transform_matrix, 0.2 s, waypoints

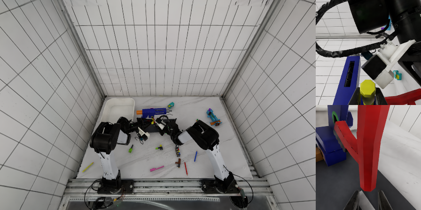R 414 69 32, 63 71 -32, 77 -60 20, 23. L 360 107 152, 35 -94 0, 0 0 -100, 15. Camera -120 61 893, 65 0 -76, 0 -100 0
right matrix: 0.056 0.774 0.631 0.414 0.371 -0.603 0.706 0.069 0.927 0.195 -0.321 0.032; gripper: 0.023
left matrix: -0.935 0.001 0.354 0.360 -0.354 -0.004 -0.935 0.107 0.001 -1.000 0.004 0.152; gripper: 0.015

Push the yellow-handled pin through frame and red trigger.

right matrix: 0.002 0.779 0.627 0.416 0.301 -0.599 0.742 0.077 0.954 0.188 -0.236 0.057
left matrix: -0.938 0.001 0.348 0.360 -0.348 -0.003 -0.938 0.107 0.000 -1.000 0.003 0.152; gripper: 0.000
